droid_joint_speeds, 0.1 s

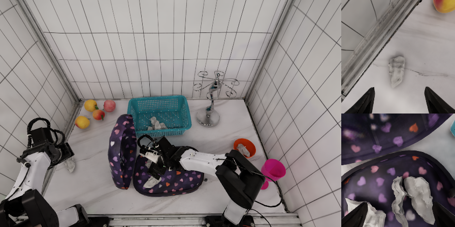R joints 49 97 55 -13 -9 -16, 249 23 67, 24 53 -82, 92 -38 2, 92. L joints 26 71 49 -39 -4 -11, 265 445 125, 40 27 -88, 60 -80 3, 69. Camera -125 -58 887, 64 0 -76, -1 -100 0

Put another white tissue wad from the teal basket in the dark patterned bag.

[-0.17, -0.21, 0.39, -0.63, -0.10, -0.14, 0.02, -0.01, 0.01, 0.02, -0.01, 0.00, -0.01, 0.25]
